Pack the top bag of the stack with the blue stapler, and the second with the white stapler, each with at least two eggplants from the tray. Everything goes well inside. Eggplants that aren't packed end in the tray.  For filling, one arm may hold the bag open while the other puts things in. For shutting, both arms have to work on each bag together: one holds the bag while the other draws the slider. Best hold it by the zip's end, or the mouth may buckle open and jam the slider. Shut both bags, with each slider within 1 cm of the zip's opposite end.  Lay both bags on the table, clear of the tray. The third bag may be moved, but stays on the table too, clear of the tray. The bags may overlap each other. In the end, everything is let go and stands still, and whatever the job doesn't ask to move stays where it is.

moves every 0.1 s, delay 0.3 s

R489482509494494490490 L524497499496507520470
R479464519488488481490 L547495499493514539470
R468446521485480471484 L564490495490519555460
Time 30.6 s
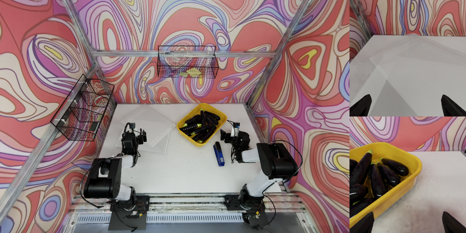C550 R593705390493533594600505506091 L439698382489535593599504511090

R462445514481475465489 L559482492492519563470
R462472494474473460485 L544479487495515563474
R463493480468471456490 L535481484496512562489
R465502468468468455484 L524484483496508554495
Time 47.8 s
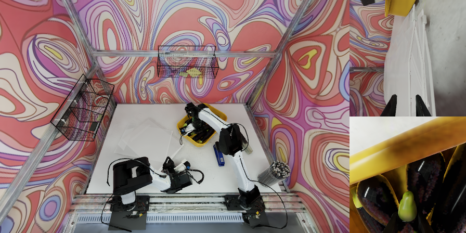C550 R540715391508599509456496590028 L493713341485531594527592473023

R504501498 L499504508497502496500
R504500498 L503501507498502496500
R503500498 L506500505498502495500
R502499498 L507500503498502495500
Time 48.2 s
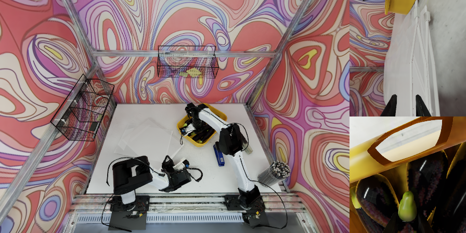C550 R540715392509599508456496590027 L491714344484531594527593474023

R502499498 L506502502498502495489
R502499498 L506504501498502495489
R502499499 L507505501498502495488
R502499499 L506508500498502496493
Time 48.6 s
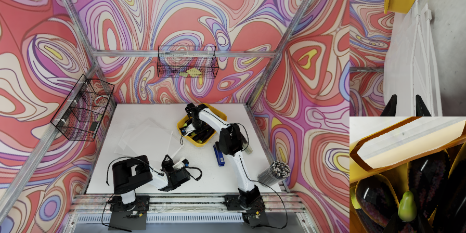C550 R540716392509599508456497590027 L491714344484531594527593474021

R502499499 L506508499497502497492
R502499499 L506507499497502496500
R502499499 L505504500498501496500
R501499499500500500504 L505504500498501495500
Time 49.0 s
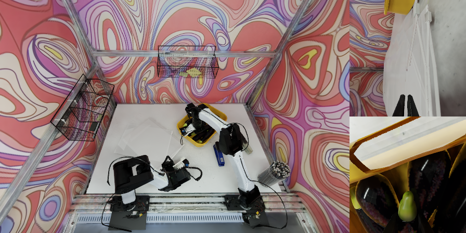C550 R541716391509599508456497590027 L491714345484531594527593474002

R501499499500500500490 L505504500498501495500
L505503500498501495499
R499499500500500500504 L505503500498501496499
L504502501498501497499
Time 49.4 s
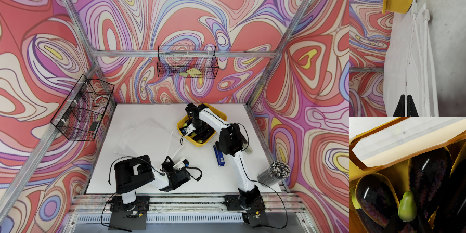C550 R541716391509599508456497590027 L491715345484531594527593474001

L503501501
L502500501
L502499500
hold
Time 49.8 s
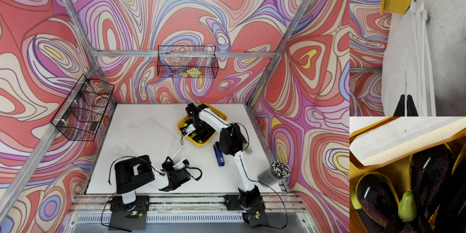C550 R541716391509599508456497590027 L492716344486533593529591472001

hold
hold
R498499500
R498499501
